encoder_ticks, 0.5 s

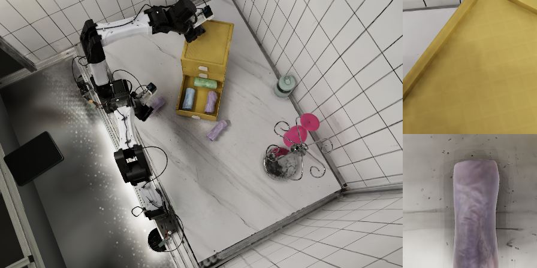R joints 78 119 97 -55 20 57, 142 127 95, 38 14 -91, 35 -94 0, 70. L joints -5 101 93 -39 0 0, 486 265 236, 69 -6 -73, -8 -100 0, 0. Camera 163 -364 1391, 10 20 -97, 89 -45 0
2936,3407,3155,1417,2276,2694,70,1989,3192,3103,1608,2044,2049,0

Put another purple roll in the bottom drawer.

2931,3408,3152,1417,2284,2694,70,1987,3199,3103,1591,2039,2050,0
